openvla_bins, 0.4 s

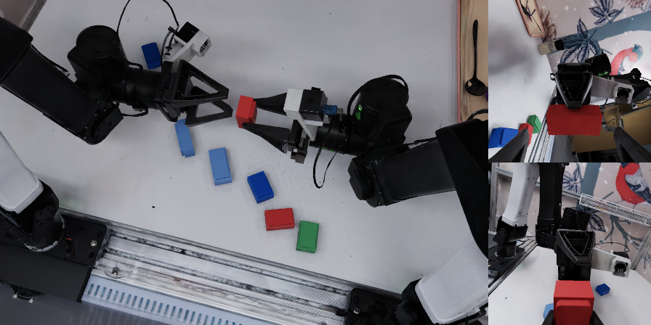R 16 -71 641, -97 -22 13, 24 -96 17, 31. L -34 -92 651, 98 18 -8, -4 -18 -98, 82. Camera 720, -1 -41 -91

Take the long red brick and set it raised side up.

152 133 133 125 154 109 47 123 101 150 102 96 109 234
